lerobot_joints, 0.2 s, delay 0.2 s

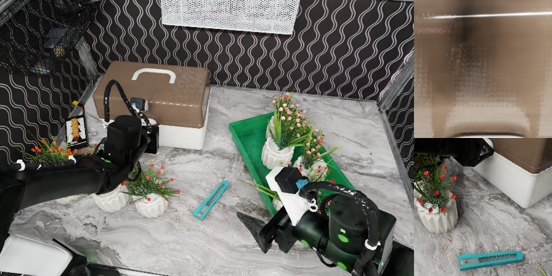R joints 54 33 35 -24 1 0, 160 -92 243, 56 74 -37, 80 -60 0, 100. L joints -20 82 33 24 -19 -7, 395 219 135, 92 2 -40, 1 -100 -3, 48. Camera -75 -21 720, 61 9 -79, 14 -99 0
{"right_j1.pos": 54.4, "right_j2.pos": 32.8, "right_j3.pos": 35.5, "right_j4.pos": -24.2, "right_j5.pos": 1.2, "right_j6.pos": 0.3, "right_grip.pos": 100, "left_j1.pos": -20.4, "left_j2.pos": 82.3, "left_j3.pos": 32.8, "left_j4.pos": 24.4, "left_j5.pos": -19.0, "left_j6.pos": -7.4, "left_grip.pos": 48}

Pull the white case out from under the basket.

{"right_j1.pos": 54.4, "right_j2.pos": 32.8, "right_j3.pos": 35.5, "right_j4.pos": -24.2, "right_j5.pos": 1.2, "right_j6.pos": 0.3, "right_grip.pos": 100, "left_j1.pos": -25.4, "left_j2.pos": 73.4, "left_j3.pos": 26.8, "left_j4.pos": 21.6, "left_j5.pos": -22.7, "left_j6.pos": -10.7, "left_grip.pos": 3}
